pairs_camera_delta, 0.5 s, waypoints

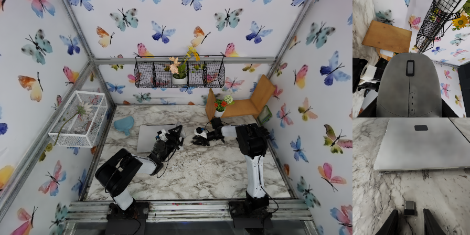R 126 158 1004, -87 32 37, 0 -76 65, 34. L 30 76 825, 59 -65 47, -23 -70 -67, 62. Camera 884, 0 -64 -77

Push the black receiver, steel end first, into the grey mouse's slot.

R: position x=-1 y=+1 z=+2 rotation rx=+0.1 ry=-0.3 rz=-0.4 grip=-10 | L: position x=+0 y=+0 z=+0 rotation rx=+0.1 ry=+0.0 rz=-0.1 grip=-10
